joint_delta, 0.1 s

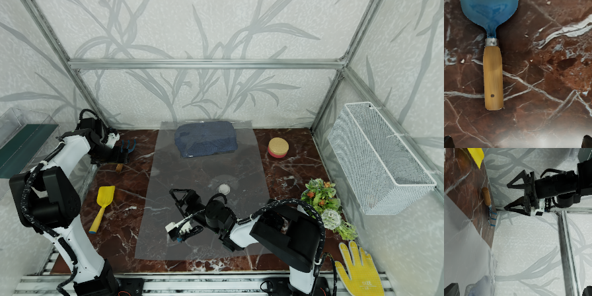R joints 58 108 38 69 -1 -90, 257 104 151, 52 85 -3, 2 3 100, 94. L joints 14 117 98 -52 3 13, 457 402 104, 32 0 -95, 0 -100 0, 94. Camera -51 -59 800, 64 0 -77, 0 -100 0

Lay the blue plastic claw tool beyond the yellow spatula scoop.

done
